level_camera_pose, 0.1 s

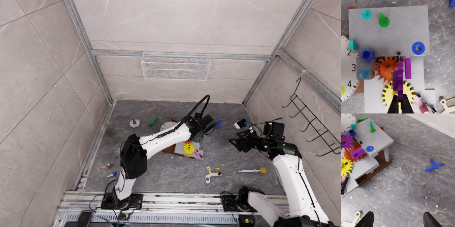R 355 621 377, -41 67 62, 81 -5 59, 61. L 142 660 408, 12 88 46, 96 0 -27, 5. Camera 849, 2 76 65, 100 -3 0
R589655344459567562581495559061 L535665352512588546596500473005

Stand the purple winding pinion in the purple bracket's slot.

R588657343456568559579499561061 L536666353512587548597500476000
